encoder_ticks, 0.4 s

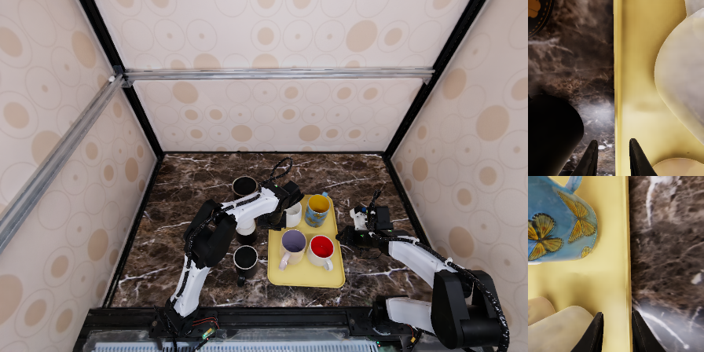R joints 2 72 30 -20 -22 18, 265 -232 48, 42 39 -82, -7 -88 -46, 27. L joints -45 122 95 -62 -8 -41, 310 34 49, 12 8 -99, -5 -99 -9, 27. Camera -126 63 880, 64 -1 -77, -1 -100 1
2070,2863,2386,1821,1798,2249,27,1537,3435,3132,1343,1952,1581,27

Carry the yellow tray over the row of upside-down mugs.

2070,2903,2347,1913,1804,2241,26,1537,3446,3090,1398,1952,1578,27
